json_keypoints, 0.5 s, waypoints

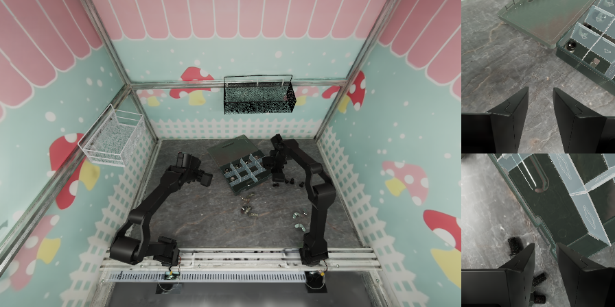R 403 -201 85, 7 10 -99, 100 -6 6, 20. L 356 195 156, 61 -29 -74, -42 -91 1, 23. Camera -128 38 895, 64 0 -77, -1 -100 0
{"right": {"points": [394.2, -212.9, 204.2, 382.5, -199.9, 83.8, 422.7, -202.3, 86.4]}, "left": {"points": [282.5, 228.9, 245.1, 346.5, 174.9, 156.5, 364.6, 214.5, 156.1]}}

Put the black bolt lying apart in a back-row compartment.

{"right": {"points": [358.4, -219.1, 189.4, 339.4, -225.3, 69.3, 379.2, -213.1, 69.6]}, "left": {"points": [282.4, 229.0, 244.9, 346.3, 174.8, 156.3, 364.6, 214.7, 155.9]}}
